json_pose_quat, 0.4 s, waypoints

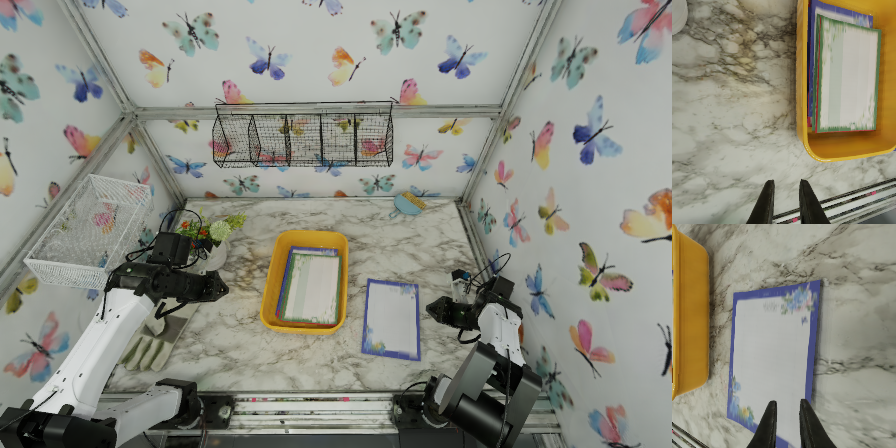R 229 -330 97, 47 46 -75, -5 -84 -54, 19. L 238 229 206, 35 -31 -89, -7 -95 30, 20. Camera -120 -65 901, 63 0 -77, -1 -100 -1
{"right": {"position": [0.229, -0.330, 0.097], "rotation": [0.268, -0.932, 0.089, -0.226], "gripper": 0.019}, "left": {"position": [0.238, 0.229, 0.206], "rotation": [0.157, 0.971, -0.007, 0.181], "gripper": 0.020}}

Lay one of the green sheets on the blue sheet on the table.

{"right": {"position": [0.239, -0.279, 0.133], "rotation": [0.146, -0.967, 0.087, -0.191], "gripper": 0.020}, "left": {"rotation": [0.155, 0.971, -0.005, 0.184], "gripper": 0.022}}
